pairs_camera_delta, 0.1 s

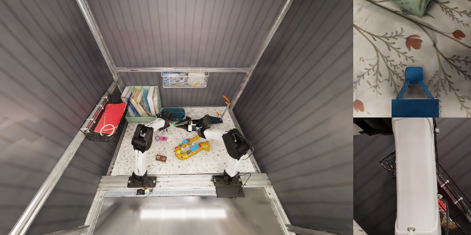R 6 53 713, -96 8 -28, -2 -98 -20, 12. L -138 86 1019, -27 21 94, 85 -42 33, 58. Camera 897, -1 -63 -77

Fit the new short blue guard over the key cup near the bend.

R: position x=+0 y=+0 z=+0 rotation rx=+0.0 ry=+0.0 rz=-0.1 grip=-12 | L: position x=-4 y=+5 z=+15 rotation rx=-0.2 ry=+0.2 rz=-0.3 grip=+1
